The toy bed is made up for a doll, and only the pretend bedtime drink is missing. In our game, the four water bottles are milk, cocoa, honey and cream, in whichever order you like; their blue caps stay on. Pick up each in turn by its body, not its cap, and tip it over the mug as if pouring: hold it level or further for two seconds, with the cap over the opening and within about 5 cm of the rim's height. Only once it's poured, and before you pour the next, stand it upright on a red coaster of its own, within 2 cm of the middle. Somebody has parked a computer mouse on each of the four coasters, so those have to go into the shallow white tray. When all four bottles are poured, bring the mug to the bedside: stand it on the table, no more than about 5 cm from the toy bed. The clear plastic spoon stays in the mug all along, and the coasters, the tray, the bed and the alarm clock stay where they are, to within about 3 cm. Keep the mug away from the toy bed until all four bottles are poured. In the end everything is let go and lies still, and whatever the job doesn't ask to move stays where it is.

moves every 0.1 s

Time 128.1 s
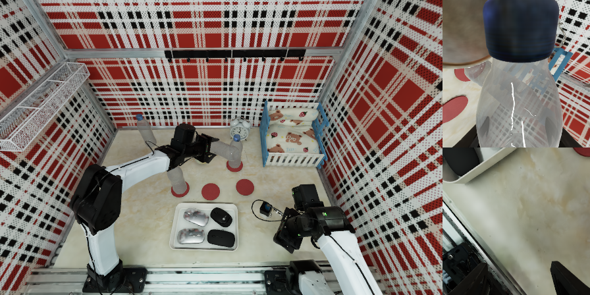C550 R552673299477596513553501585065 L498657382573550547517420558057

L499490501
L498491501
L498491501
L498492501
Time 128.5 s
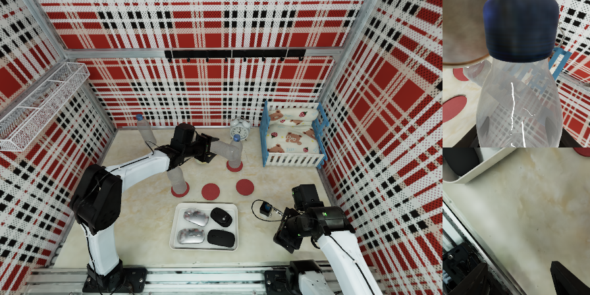C550 R552673299477596513553501585065 L498657382573549547516420558057

L499492500
L499492500
L499493500
L499495500
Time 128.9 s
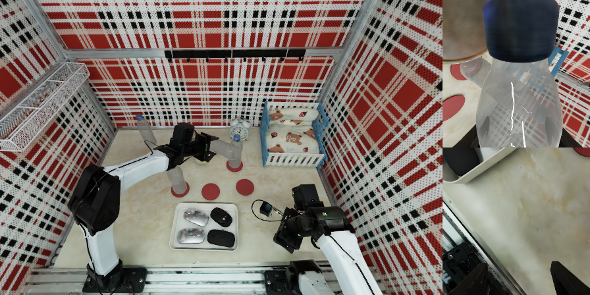C550 R552673299477596513553501585065 L498655382573548548516419557057

hold
hold
hold
hold
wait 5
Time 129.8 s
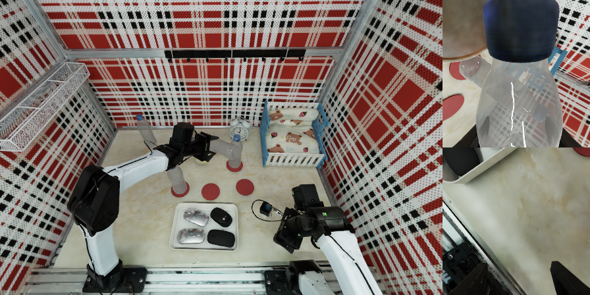C550 R552673299477596513553501585065 L498655382573548548516419556057

hold
hold
hold
hold
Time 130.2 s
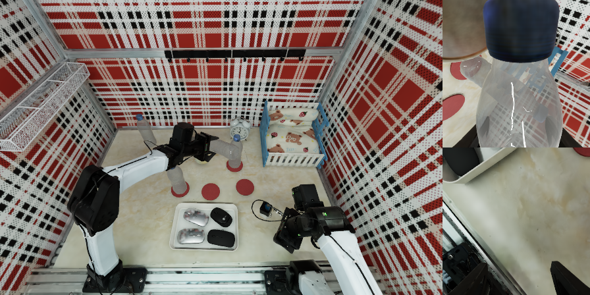C550 R552673299477596513553501585065 L498655382573548548516419557057

hold
hold
hold
hold
